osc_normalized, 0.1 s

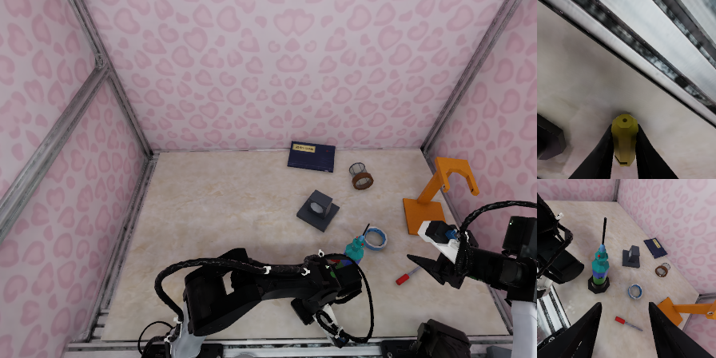R 171 -247 289, 62 52 -58, 76 -57 31, 61. L 112 -29 19, 0 0 -100, -56 83 0, 26. Camera -108 85 871, 63 -1 -78, -1 -100 0

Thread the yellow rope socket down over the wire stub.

[0.008, -0.003, 0.017, 0.006, -0.009, 0.005, -0.31, -0.001, 0.002, 0.020, 0.000, 0.000, 0.000, 1.00]
